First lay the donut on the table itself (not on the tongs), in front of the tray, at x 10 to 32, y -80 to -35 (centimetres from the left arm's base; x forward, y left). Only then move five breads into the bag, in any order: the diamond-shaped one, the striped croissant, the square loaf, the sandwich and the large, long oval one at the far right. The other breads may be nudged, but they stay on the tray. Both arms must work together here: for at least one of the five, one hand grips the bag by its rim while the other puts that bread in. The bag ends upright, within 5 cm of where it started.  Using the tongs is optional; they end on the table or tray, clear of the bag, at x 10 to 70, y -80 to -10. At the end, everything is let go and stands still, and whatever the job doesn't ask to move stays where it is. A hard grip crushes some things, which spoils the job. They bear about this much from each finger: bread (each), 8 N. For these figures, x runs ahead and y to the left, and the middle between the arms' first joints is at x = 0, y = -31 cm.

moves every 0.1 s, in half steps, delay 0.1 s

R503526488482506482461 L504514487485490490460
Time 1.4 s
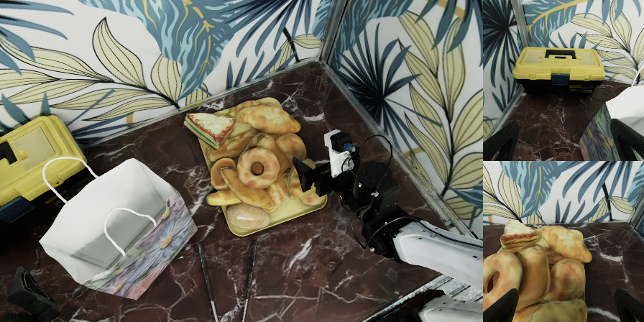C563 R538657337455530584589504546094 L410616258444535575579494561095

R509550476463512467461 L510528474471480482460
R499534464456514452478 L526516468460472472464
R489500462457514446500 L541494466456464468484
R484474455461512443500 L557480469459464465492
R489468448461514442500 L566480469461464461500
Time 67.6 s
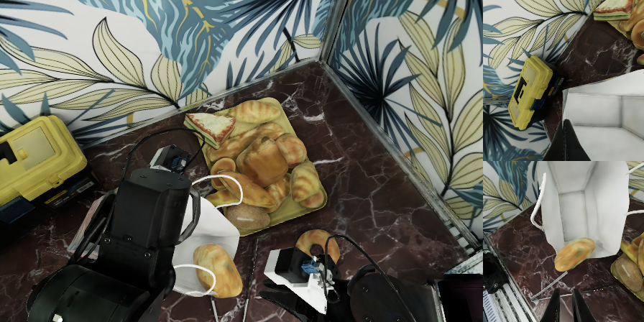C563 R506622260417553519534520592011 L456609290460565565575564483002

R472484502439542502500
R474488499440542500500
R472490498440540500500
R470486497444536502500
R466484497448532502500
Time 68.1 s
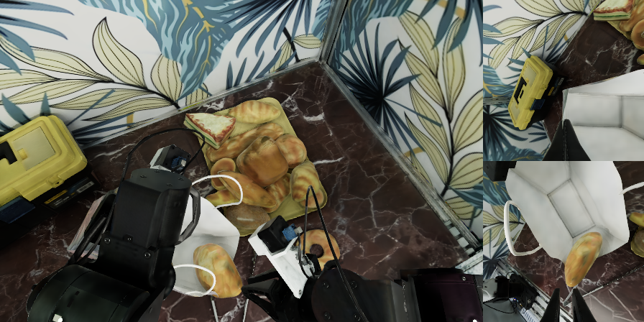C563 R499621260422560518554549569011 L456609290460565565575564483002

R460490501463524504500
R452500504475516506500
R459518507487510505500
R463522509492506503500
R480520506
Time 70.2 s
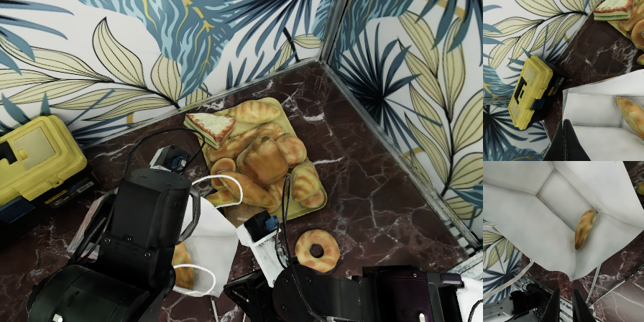C563 R493628261425564516562561549011 L456609290460565565575564483002

hold
hold
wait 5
R528500498501500494500
R554498495500502487500
R594480503503510484500
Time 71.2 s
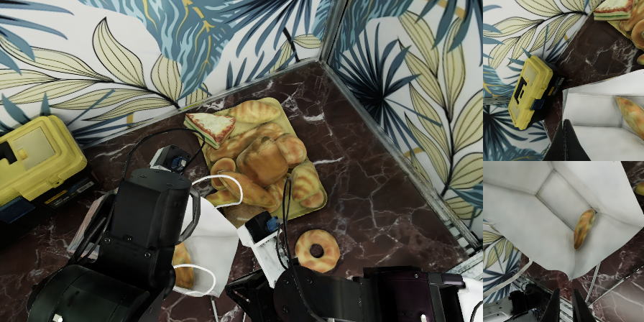C563 R495628260425564517563560549011 L456609290460565565575564483002

R623464512506516483500
R615472553510534483540
R595488588513548482540
R573528612515558474540
R561554622516562468536
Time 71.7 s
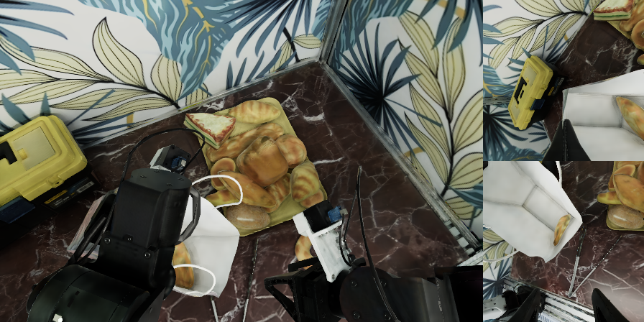C563 R513622266433568530573554541054 L456609290460565565575564483002

R549566621516560468527
R542578620515560469510
R538586620513558468500
R535582621514558471500
R535578621517554475500
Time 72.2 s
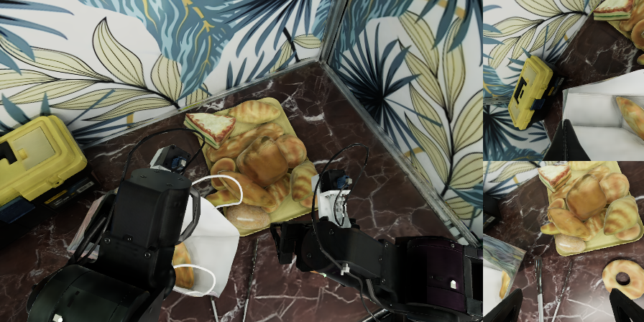C563 R522635289464575556593534513086 L456609290460565565575564483002

R539578623518552476500
R541582624515550478500
R540582625514548480500
R534592614512538484500
R530598603511528485500
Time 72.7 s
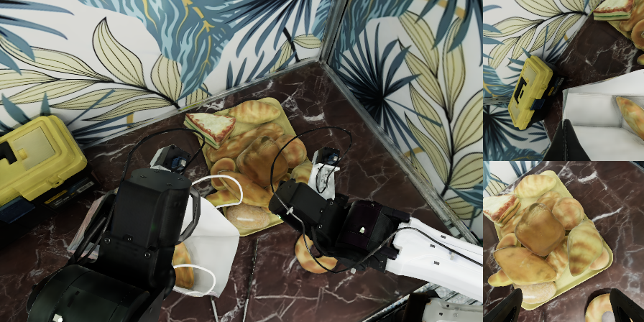C563 R529652312497574567597518484086 L456609290460565565575564483002

R531594570504516487500
R532584544498510486500
R522550524498504490500
R512528512499502493500
R507514508
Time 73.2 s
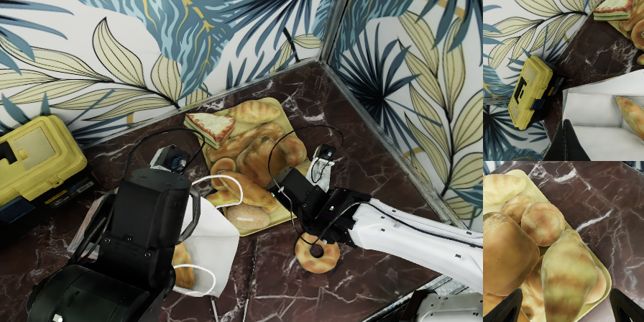C563 R535668322509574567596512473086 L456609290460565565575564483002

R509514504499500493500
R512516503497500492500
R513516502497500492500
R511516501497500492500
R509512500498500495500
